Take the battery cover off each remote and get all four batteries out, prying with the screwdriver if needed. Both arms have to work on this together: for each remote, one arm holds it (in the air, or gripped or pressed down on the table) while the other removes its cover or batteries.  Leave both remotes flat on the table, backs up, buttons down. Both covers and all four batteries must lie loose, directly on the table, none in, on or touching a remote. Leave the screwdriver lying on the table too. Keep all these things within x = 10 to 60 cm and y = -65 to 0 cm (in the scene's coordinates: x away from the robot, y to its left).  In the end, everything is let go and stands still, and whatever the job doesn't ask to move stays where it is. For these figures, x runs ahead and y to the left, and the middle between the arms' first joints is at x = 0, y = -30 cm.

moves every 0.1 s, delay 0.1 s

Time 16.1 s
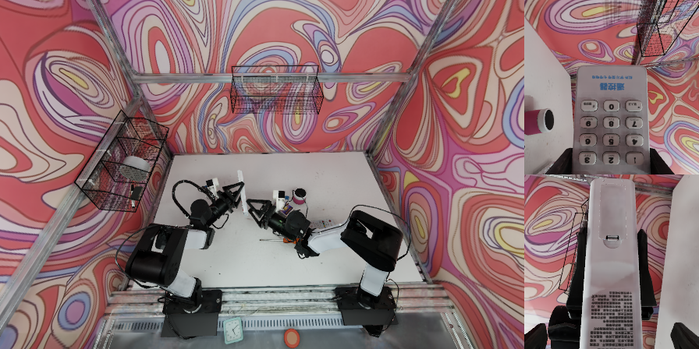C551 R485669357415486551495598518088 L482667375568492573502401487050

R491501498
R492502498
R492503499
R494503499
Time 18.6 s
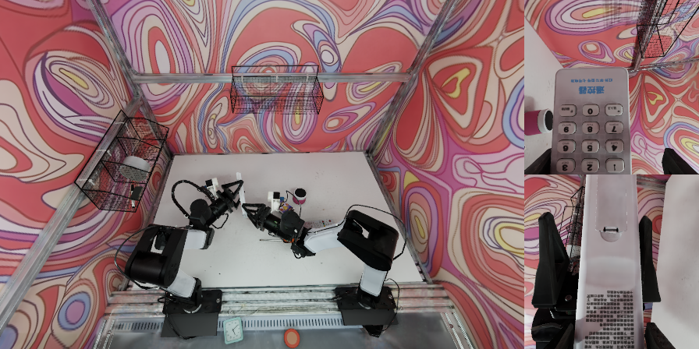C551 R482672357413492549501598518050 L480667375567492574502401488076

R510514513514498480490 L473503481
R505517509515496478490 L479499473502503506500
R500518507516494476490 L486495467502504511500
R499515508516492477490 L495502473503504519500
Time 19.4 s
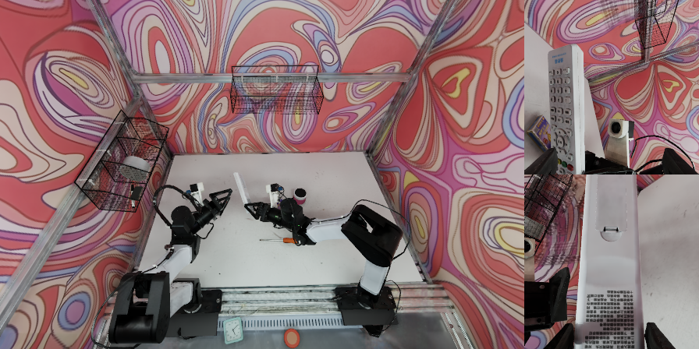C551 R484683364411516542537580547050 L471667365567504574529407479076

R504528506514488475490 L500529504501507529500
R504530505513487476490 L500526503503510528500
R505531504513486476490 L500527501502511528500
R506533502512485476490 L500528500502513527500
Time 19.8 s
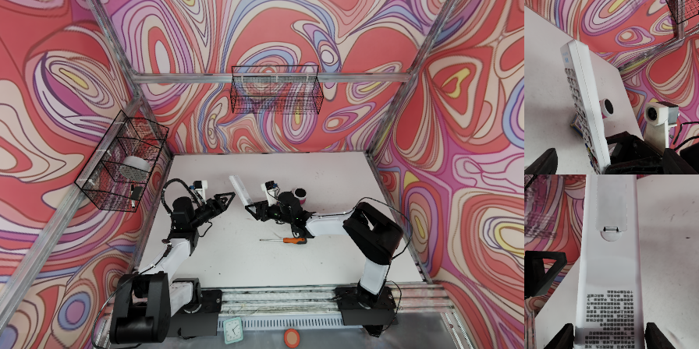C551 R485689367412529537546562563050 L470674367567520572553420473076

R507533501512484476490 L501528499502514526500
R508532500511482477490 L501528497502516525500
R509531499510481478490 L501527496502518524500
R511531497509480479490 L500525494503520522500
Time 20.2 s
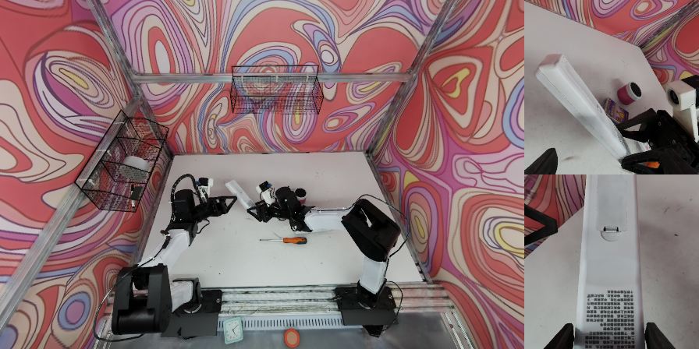C551 R487696368414543529547541578050 L469680368567535565569438462076

R512531495509479480490 L501523493503521521500
R512530492508477481490 L502523491503523519500
R513529491507476482490 L503521490503524518500
R514528489507475483490 L502521488504525516500
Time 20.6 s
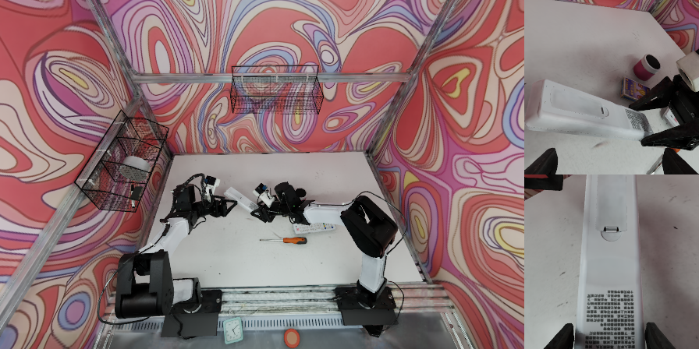C551 R490702369419555520537522590050 L468686369569547555573458446076

R515527488506474484490 L502520487504526514500
R515527486505473485490 L502519486504527512500
R515526484504472486490 L503517486503528510500
R515530483502473489490 L504516485504528508500
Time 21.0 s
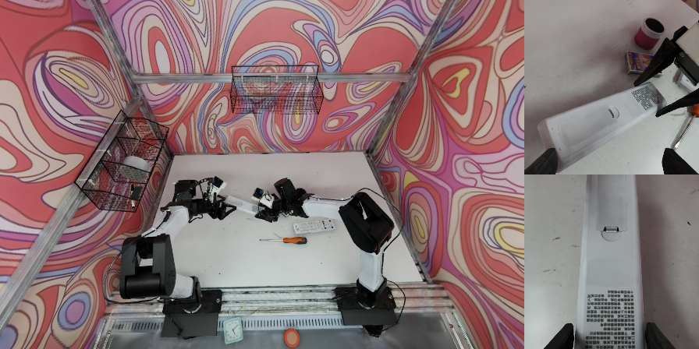C551 R493707369424564509517506598050 L466692368570556543564476427076

R514533482500475491490 L504516484503529506500
R511535482497482494490 L504516483503529504500
R508534483494488496490 L504515483503529502500
R505527484493493498490 L504515482504529500500
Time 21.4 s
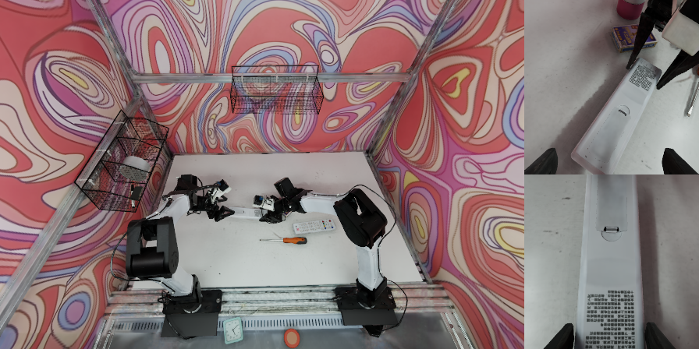C551 R497716368429570500499499600050 L464697368573562529544489411076

R504521486492496500490 L504515482504530498500
R504517488492497500490 L504519483503529495500
R504516488492498501490 L504520483502526493500
R504516487491498500490 L504517482500520492500
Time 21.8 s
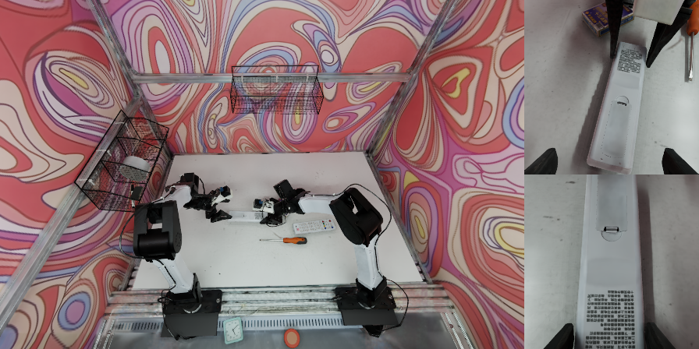C551 R497719368429571499496497600050 L463705369576564514518501402076

R505515487491499500490 L505512483497513492500
R505513487490499500490 L506507485495508491500
R505512487491499500490 L506506488494504491500
R505512486490499500490 L506506488492502491500
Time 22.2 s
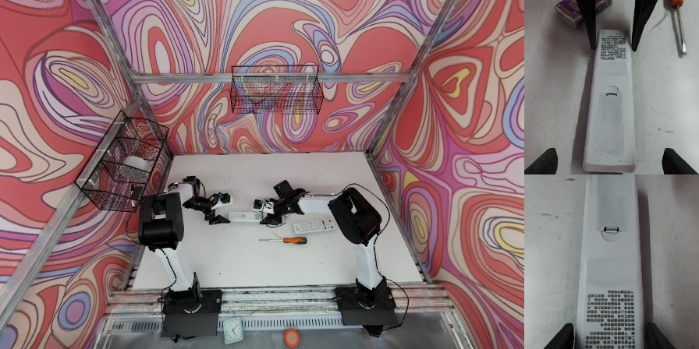C551 R496719368429571499496497600050 L462710367577564508505506400076

R505512486490499500490 L506506489491500492500
R505512487491500500490 L506506489491500492500
R505509490493500500490 L506507489490500492500
R504506493495501499490 L506507487490499492500
